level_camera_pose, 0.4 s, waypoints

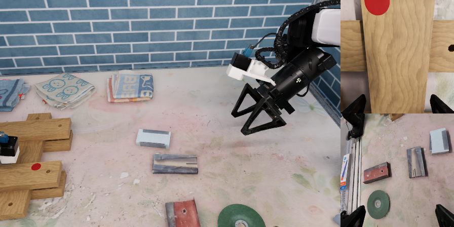R 160 399 437, -71 66 -25, 2 37 93, 93. L -378 509 359, 20 98 4, 13 1 -99, 83. Camera 561, 2 66 75, 100 -3 0
R540600359429566475502537593093 L406627340520598504513501401083

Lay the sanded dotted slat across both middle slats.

R540600359429566475502537593094 L405622340519598505513502401085
